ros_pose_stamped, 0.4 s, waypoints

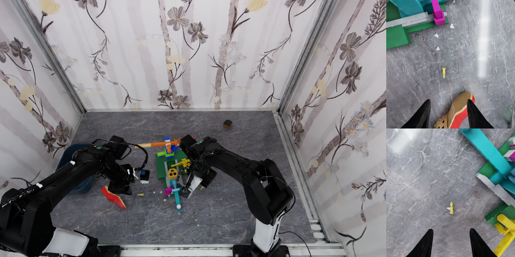R 258 -94 93, 1 0 -100, 62 78 0, 44. L 227 186 111, -3 -26 -96, -100 2 3, 44. Camera -128 -65 903, 64 0 -77, 0 -100 0
right_pose: {position: {x: 0.2577, y: -0.0943, z: 0.0930}, orientation: {x: 0.328, y: 0.945, z: -0.001, w: 0.003}}
right_gripper: {position: 0.0436}
left_pose: {position: {x: 0.2270, y: 0.1860, z: 0.1105}, orientation: {x: 0.696, y: -0.705, z: 0.084, w: 0.106}}
left_gripper: {position: 0.0437}

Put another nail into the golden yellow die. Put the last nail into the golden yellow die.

right_pose: {position: {x: 0.2686, y: -0.0998, z: 0.0718}, orientation: {x: 0.324, y: 0.945, z: -0.011, w: 0.039}}
right_gripper: {position: 0.0433}
left_pose: {position: {x: 0.2391, y: 0.1710, z: 0.0857}, orientation: {x: 0.693, y: -0.701, z: 0.114, w: 0.126}}
left_gripper: {position: 0.0448}
